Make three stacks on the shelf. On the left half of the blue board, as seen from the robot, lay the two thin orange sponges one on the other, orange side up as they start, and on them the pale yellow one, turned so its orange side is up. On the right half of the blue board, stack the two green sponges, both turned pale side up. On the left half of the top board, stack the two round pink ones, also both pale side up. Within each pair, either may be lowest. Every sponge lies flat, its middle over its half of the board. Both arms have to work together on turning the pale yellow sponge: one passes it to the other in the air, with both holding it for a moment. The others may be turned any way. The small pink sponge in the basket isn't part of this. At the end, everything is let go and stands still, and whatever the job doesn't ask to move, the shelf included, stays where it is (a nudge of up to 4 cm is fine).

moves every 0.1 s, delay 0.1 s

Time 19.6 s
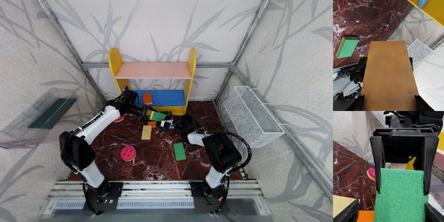C550 R483644356405493531527430566087 L483637355588547501535432565053

R528506502495504499500 L494497498498501498490
R543515496480509498500 L488498499500501501490
R552521490466513498500 L483498500502500503490
R553516476453519499500 L482497509514499511490
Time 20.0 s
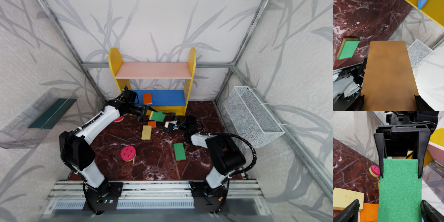C550 R491646353406497533527434570087 L481638355588548502536432564053

R549512465445523500500 L484495517527498518490
R538520467441528501500 L494489525542500524490
R532535476439533501500 L502486529551501529490
R523568490432537497500 L510488539556502532490
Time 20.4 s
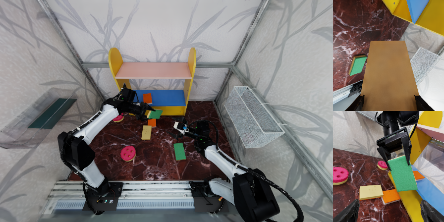C550 R503639339411508545540464584087 L478640361578560515548426546053

R520591497428540493500 L510489551560502534490
R525598494430546487500 L505493564559499537490
R533593489436550482500 L502499571557497540490
R546578481446555476500 L502503569553494543490
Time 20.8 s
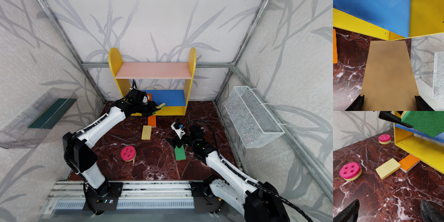C550 R503660333426544551562514577087 L484641371559566546574433502053

R558568476455558470500 L502502563551491545490
R565551471468555466500 L505498553545492542490
R568537469478550463500 L509496545540492538490
R557519478489538469500 L507506548528494528490
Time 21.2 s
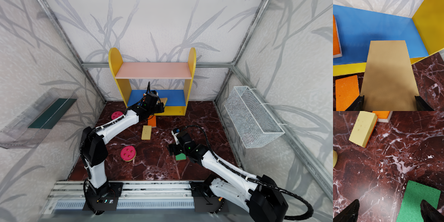C550 R510678322462580546590522537087 L489649386532558575595474480053

R544506488496527476500 L506513554519495518490
R534500498501519483500 L500511552512495509490
R527498503502514488500 L491508548508494504490
R523498506503511490500 L488497532506495501490
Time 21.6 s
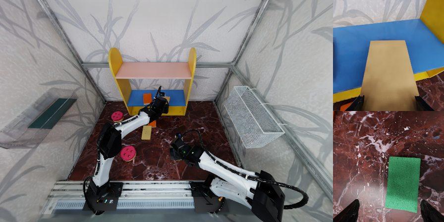C550 R517681316485589544598508518087 L494658399520551584598498478053

R519497507503509492500 L491489520506496499490
R517497507503507492500 L496486511505498498490
R516497507503506493500 L499487508504498498490
R514497507503505494500 L499488507503498498490
